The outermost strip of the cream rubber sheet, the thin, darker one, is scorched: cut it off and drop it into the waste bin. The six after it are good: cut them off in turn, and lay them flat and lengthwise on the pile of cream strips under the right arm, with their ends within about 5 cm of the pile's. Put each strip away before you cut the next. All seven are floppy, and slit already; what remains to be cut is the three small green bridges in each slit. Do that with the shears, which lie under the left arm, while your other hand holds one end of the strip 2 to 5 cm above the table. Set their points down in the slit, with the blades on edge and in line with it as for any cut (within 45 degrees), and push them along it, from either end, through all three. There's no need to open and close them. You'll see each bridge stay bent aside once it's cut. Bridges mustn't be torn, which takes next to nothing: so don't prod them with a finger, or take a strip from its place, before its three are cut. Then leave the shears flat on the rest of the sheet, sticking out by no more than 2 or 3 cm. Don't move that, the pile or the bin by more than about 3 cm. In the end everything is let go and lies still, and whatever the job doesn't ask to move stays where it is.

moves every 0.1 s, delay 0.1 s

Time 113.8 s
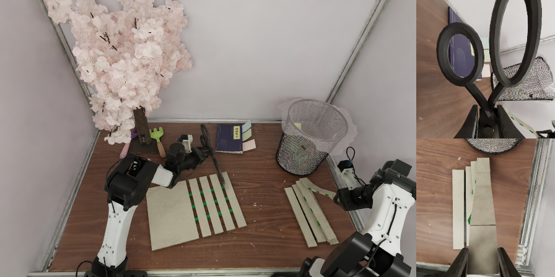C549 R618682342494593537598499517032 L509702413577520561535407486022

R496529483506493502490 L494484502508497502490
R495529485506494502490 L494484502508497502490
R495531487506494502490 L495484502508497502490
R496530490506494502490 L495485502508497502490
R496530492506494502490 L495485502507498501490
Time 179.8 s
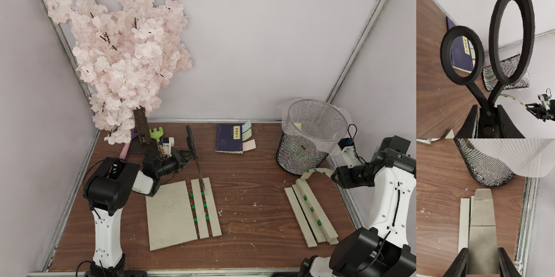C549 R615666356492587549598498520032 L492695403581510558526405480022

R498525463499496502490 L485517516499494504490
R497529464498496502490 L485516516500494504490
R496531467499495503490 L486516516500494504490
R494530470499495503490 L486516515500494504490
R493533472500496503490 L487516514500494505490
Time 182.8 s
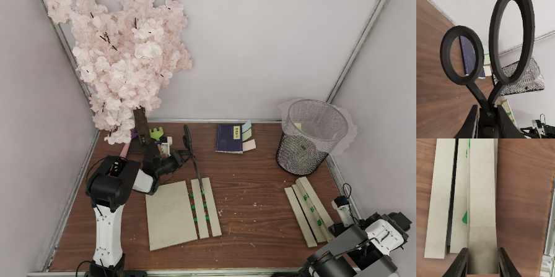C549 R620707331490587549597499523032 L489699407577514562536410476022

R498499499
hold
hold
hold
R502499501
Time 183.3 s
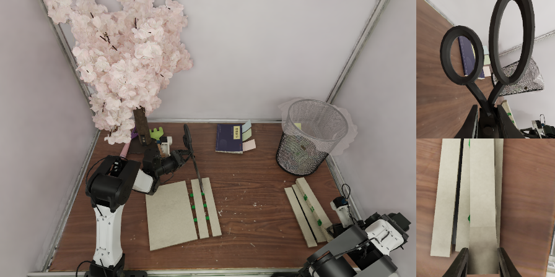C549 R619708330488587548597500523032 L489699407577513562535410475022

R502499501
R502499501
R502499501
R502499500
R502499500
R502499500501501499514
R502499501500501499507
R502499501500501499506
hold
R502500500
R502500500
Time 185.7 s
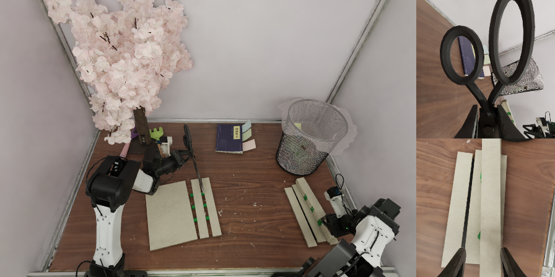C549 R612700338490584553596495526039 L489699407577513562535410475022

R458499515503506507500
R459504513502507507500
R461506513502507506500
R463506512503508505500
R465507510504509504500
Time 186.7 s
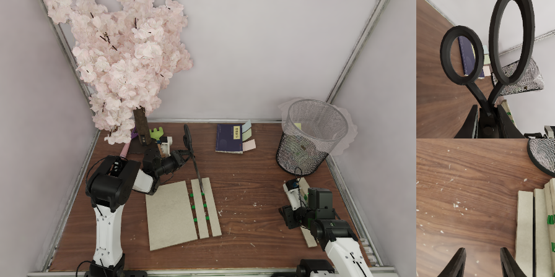C549 R574699345481577560596501530039 L489699407577513562535410475022

R472504510507511502500
R474504509507510502500
R473503507507510502500
R472503505508511502500
R471502503508510502500
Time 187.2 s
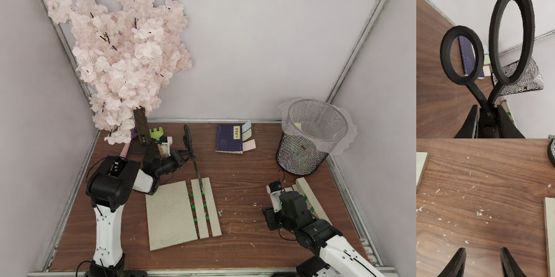C549 R559701344480575564596501528039 L489699407577513562535410475022

R470502501508510502500
R470501501508511503500
R466499500509511503500
R476495504509510504500
R473489507510510506500
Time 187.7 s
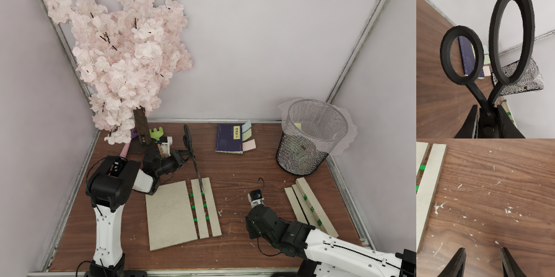C549 R545706339483574565596498528039 L489699407577513562535410475022

R469487506511509507500
R459490501510507505500
R467492501509506505500
R468492502509508506500
R467493501510508506500
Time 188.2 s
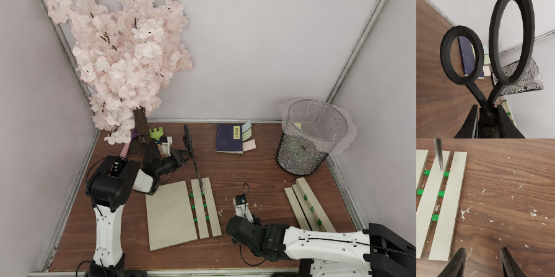C549 R533706337483570569597499524039 L489699407577513562535410475022

R460495498509506505500
R468494500508505504500
R475496501508506505500
R480499501508506506500
R480503500507504505500
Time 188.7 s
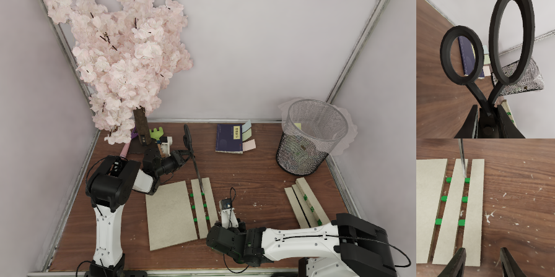C549 R519706334483566573598502521039 L489699407577513562535410475022

R483503500507504504500
R488499503506504504500
R491500503506503505500
R495502503506503505500
R496506502506503504500
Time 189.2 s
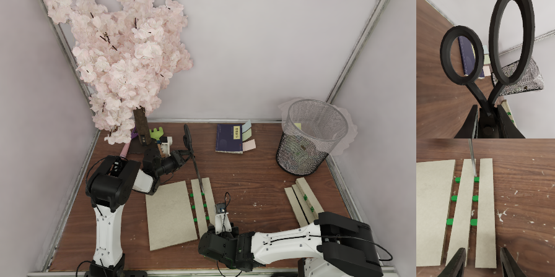C549 R514708333480563575598507520039 L489699407577513562535410475022

R499510501505502503500
R502512501505502502500
R503511501505502502500
R502509501505502501500
R503506502504502501500
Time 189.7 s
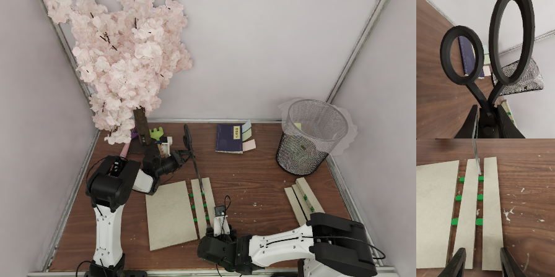C549 R513711332478561576597511520039 L489699407577513562535410475022

R504504503504502500500
R505503503504502499500
R506504503504502498500
R507504503504502498500
R506504502503502498500
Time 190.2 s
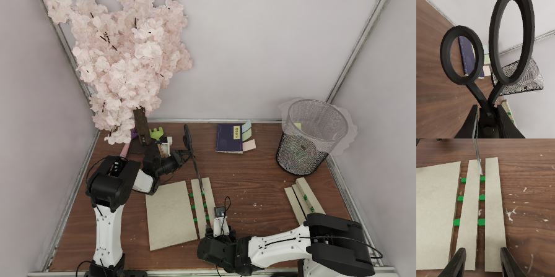C549 R513711333478560577597512519039 L489699407577513562535410475022

R504502501
hold
hold
hold
hold
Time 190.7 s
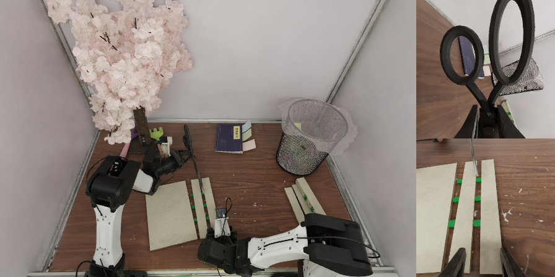C549 R514711333479558579598511518039 L489699407577513562535410475022

hold
R501504499499500498500 L499500501501499501490
R502506499 L498500502502499502490
R503512499499499495500 L496500505504497504490
R504515499499499494500 L494500508506495506490
R504514499499499494500 L494500507505495505490
R504512499499499495500 L493500509505494506490
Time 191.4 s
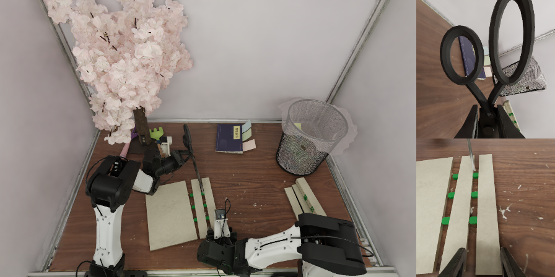C549 R515716333482560578598505518039 L488699408576514564539412473022

R503510499499499496500 L492500509505493506490
R503510499499499496500 L491501510505493506490
R502508499499499496500 L493500508504494505490
R502505499499499497500 L493500508503494505490
R501503499 L492500508503493504490
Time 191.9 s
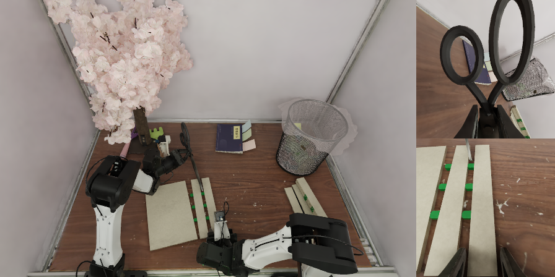C549 R516719333485561578598502518039 L486699410571514569545415472022

R501504499499499497500 L491500509503493504490
R501504499 L491500509503493504490
R501503499 L493499507503495503490
L496499505502496503490
L497499504502498502490
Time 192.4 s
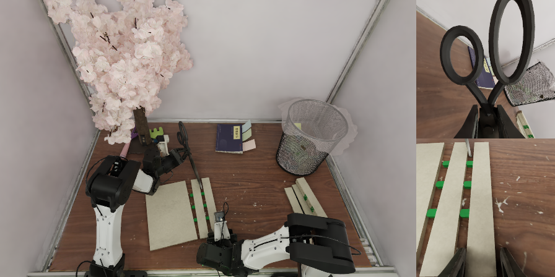C549 R516720333486561578598501518039 L484700412567515573549417473022

L498499503502498502490
L498499503
L498499503
L498499502
L499499502
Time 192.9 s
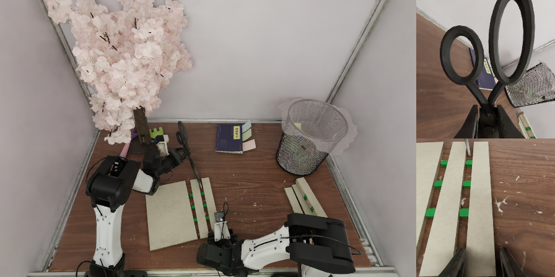C549 R516720332486561578598500518039 L484700412566515574550418473022

hold
R498500500
R498500500
R497500500
R497499500
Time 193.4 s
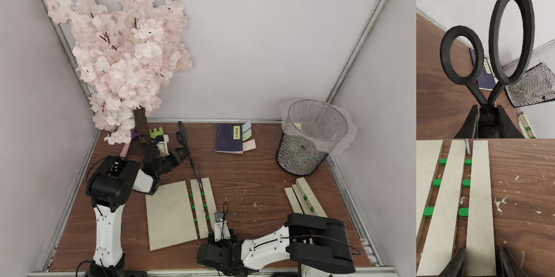C549 R517720332486562577598499518039 L484700412566515574550418473022

R498499500
hold
hold
hold
R500500500500501501461
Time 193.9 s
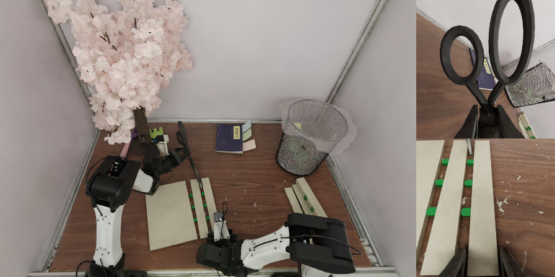C549 R516720332486562577598499519039 L484700412566515574550418473022

R500500500500501500461
R500500500500501500468
R500500500500500500468
R500500500500500501468
hold
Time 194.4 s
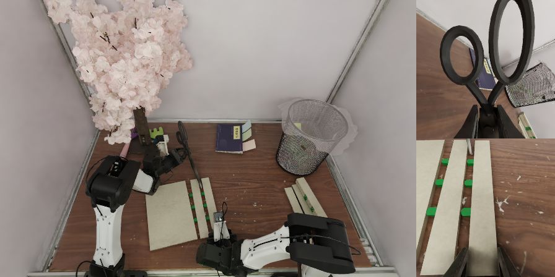C549 R516720332486562577598499519032 L484699412566515574550418472022

hold
hold
hold
R500498500497500500490
R500497501494500499490
R500491501486500497490
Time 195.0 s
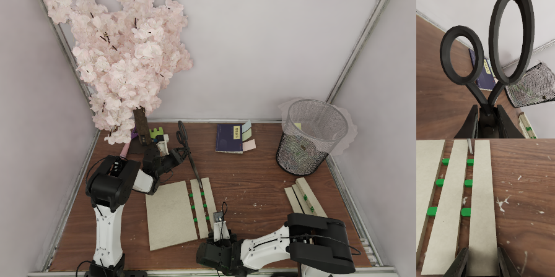C549 R516720332486563577598499519032 L484699412566515574550418472022

R499487501479500496490 L500500500
R499482502475499495490 L503500497499502500490
R501480501473498494490 L506500495500504500490
R502484497477497494490 L510500492500507500490
R504489494482496494490 L514500489500509500490
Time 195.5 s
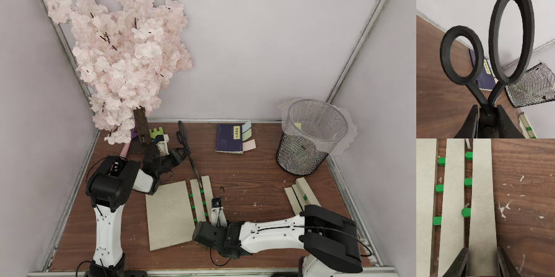C549 R514713336489581558599502515032 L484699412566515574550418471022

R506495491488496495490 L517499486500511500490
R506497492492496496490 L520500483500513500490
R504496496496497498490 L523501479499515499490
R501493499 L526502476498517499490
R500492501 L528504473497518499490
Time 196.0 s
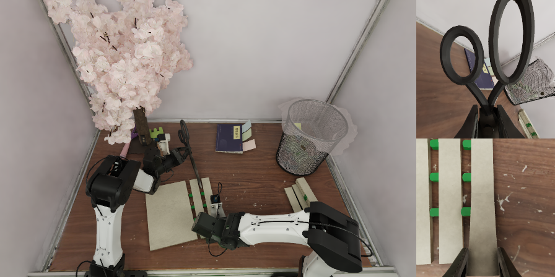C549 R515714334492587549598499518032 L486697411569512571550421465022

R500492501 L529505472496519499490
R499492501 L529506470495519499490
R499494501 L529506469495519498490
R499497501 L528507469494519498490
L527507468494519498490
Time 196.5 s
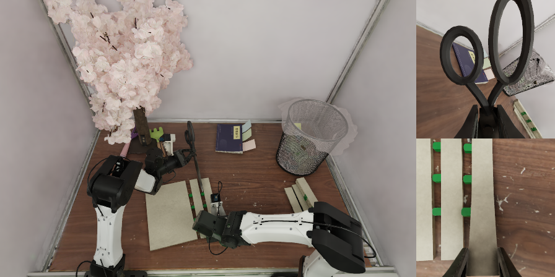C549 R515712334491587549598499519032 L492696407577511563546422457022

L526508469493518499490
R498499502 L527509467493519499490
R498499502 L529509465492520499490
R498498502 L530510462491521499490
R498498502 L531511460490522498490
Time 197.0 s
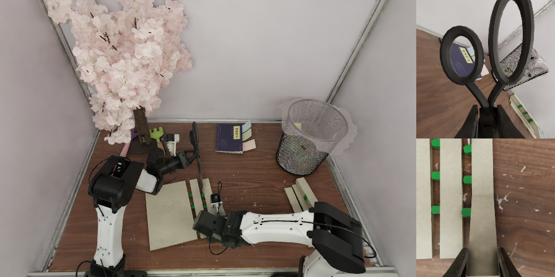C549 R516712333492587548598498520032 L496695405581509557543425450022

R498498502 L532512458489522498490
R497498503 L532514455488523498490
R496498503 L532516452486523498490
R496498503 L528519451484521498490
R496498501 L520520454484517497490
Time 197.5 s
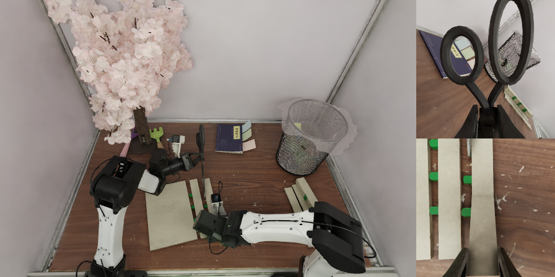C549 R516712334492587549598498519032 L503694398588508546536425444022

R497499500 L510520460484512497490
R498500499 L507518462485510497490
L507518461486509496490
L508518460486509496490
L510519458484510496490
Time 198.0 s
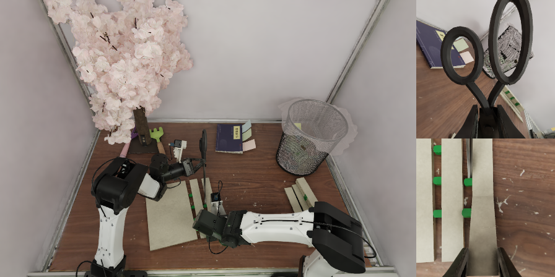C549 R515712335491586549598499519032 L502695394589504546533424444022

L512521457482511497490
L515522455481512497490
L517522453481512497490
L518522456481513498490
L516519460483512498490
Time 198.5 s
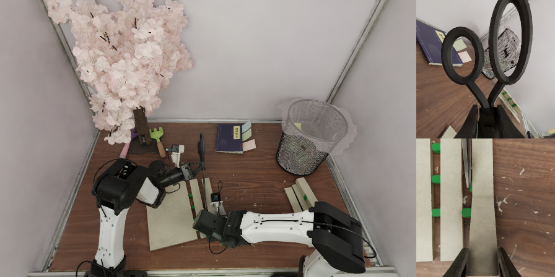C549 R515712334491587549598499519032 L503696388589502546530420447023

L511515466486510498490
L507512471488508498490
L506509471489508497490
L507508472490507497490
R501501499 L507507473491507497490
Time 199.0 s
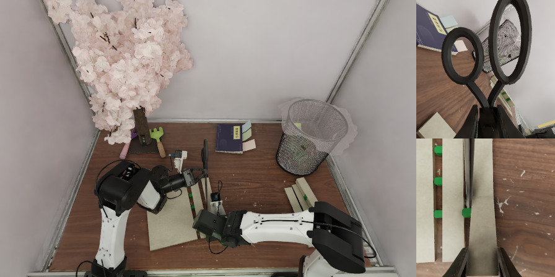C549 R515712335491586550598500519032 L504697383590503544527418450022

R502501499 L507507474490507497490
L508508475490508498490
L509508476490508498490
L509507476490509498490
L509508476490509498490
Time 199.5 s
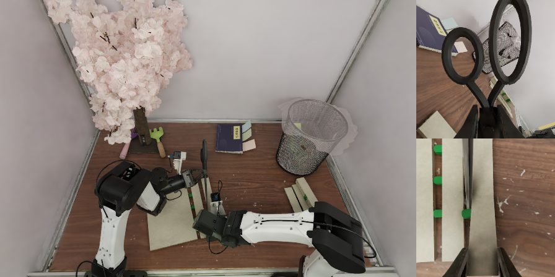C549 R515712335491587549598499519032 L504697383589502545527418450022

L508508476490509498490
L508507479490508498490
L506504484493507498490
L502499493496504499490
L497496503
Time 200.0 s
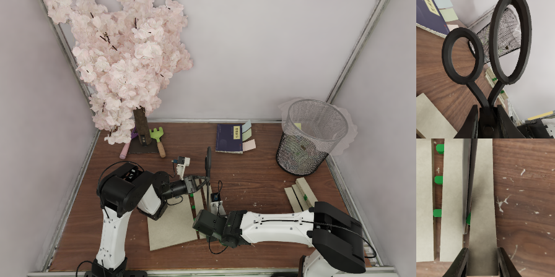C549 R515712334491587549598499519032 L507700375593505537522414455022

L495496508500497499490
L496496507501497499490
L496496508501497499490
L496496507502497500490
L497496506502497500490
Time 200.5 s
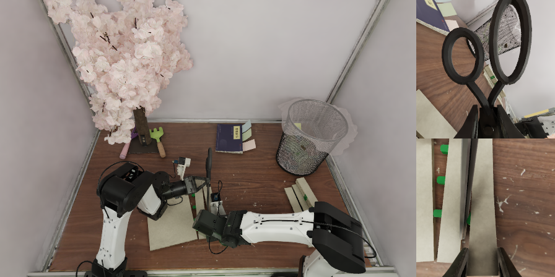C549 R515712334491587549598499519032 L507700375593505535521412456022

L498496505502498500490
L500496504
L500496503
L500496502
L501496502
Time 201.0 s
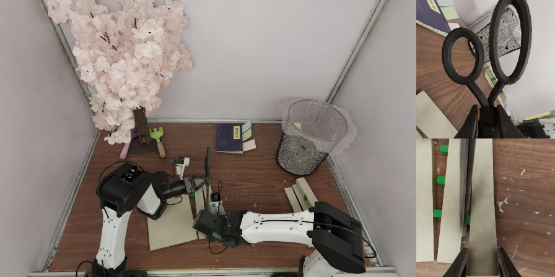C549 R515712334491587549598499519032 L507700376593505537522413457022

L501496502
L501497501
L500498501
hold
hold
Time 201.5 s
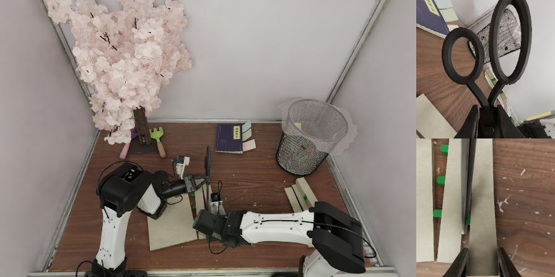C549 R515712334491587549598499519032 L507700376593504537522413455022

L501499499
hold
L503500499500499500490
L504501499
L504501499
L503501499
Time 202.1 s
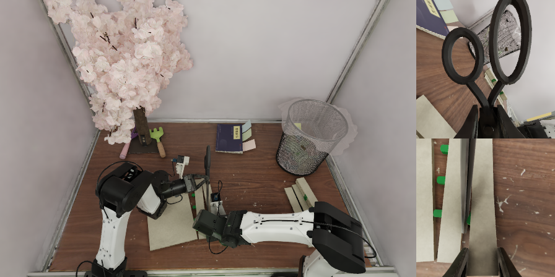C549 R515712334491587549598499519032 L506699377592504539523413456022

L504501498
L504501497
L504501497
L503501497
L502501498
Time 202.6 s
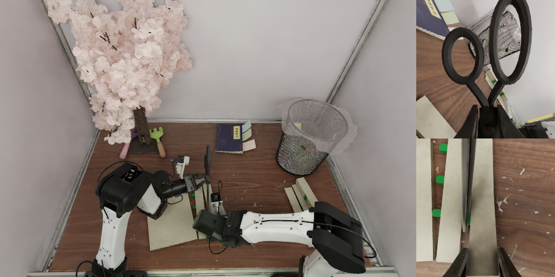C549 R516712334491587549598499519032 L507699377592504539523414455022

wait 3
L500501499498500499490
L499501500
L495500501495501498490
L492500502493501497490
L486500504490501496490
L482500505490501496490
